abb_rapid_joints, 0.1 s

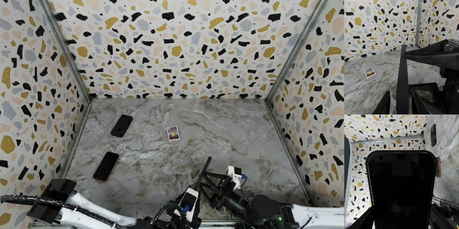R joints 86 32 18 13 34 96, 111 -54 263, 63 78 0, -7 6 -100, 74. L joints -106 74 45 3 -79 -24, 72 -16 267, 89 -45 -8, -45 -89 -2, 27. Camera -138 62 889, 65 -1 -76, 0 -100 1
T_ROB_R: MoveAbsJ [86.0,31.7,18.4,12.7,34.2,96.4], vmax, fine, tool0;
T_ROB_R: g_MoveTo 73.6;
T_ROB_L: MoveAbsJ [-106.4,73.6,45.0,3.3,-78.8,-24.0], vmax, fine, tool0;
T_ROB_L: g_MoveTo 26.9;

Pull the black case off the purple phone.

T_ROB_R: g_MoveTo 62.5;
T_ROB_L: MoveAbsJ [-106.4,73.6,45.0,3.3,-78.7,-24.0], vmax, fine, tool0;
T_ROB_L: g_MoveTo 24.1;
